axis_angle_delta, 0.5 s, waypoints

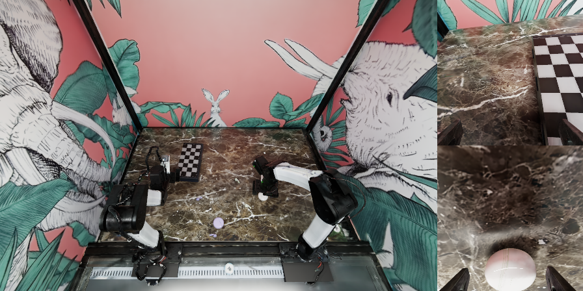R 255 -173 25, -1 0 -100, -16 -99 1, 74. L 382 318 76, 89 4 -45, -1 -99 -12, 93. Camera -121 62 880, 63 -1 -77, -1 -100 1

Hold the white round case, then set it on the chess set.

right position: -0.4 -0.2 -0.8; rotation: -0.30 0.92 -0.26 0.3; gripper: 7.3
